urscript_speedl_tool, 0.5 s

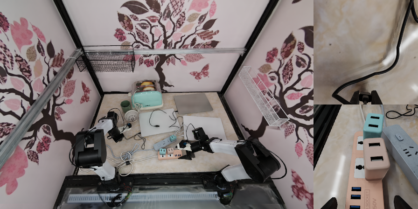R 139 830 289, -82 57 -9, -11 1 99, 71. L -267 848 392, 6 100 6, 66 1 -76, 14. Camera 877, 0 77 64, 100 1 0

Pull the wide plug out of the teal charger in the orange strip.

speedl(in_tool([0.001, -0.001, 0.000, 0.00, 0.00, 0.00]), a=5) # right
rq_move(61) # right
speedl(in_tool([-0.006, 0.003, -0.012, -0.03, 0.00, 0.00]), a=5) # left
rq_move(141) # left
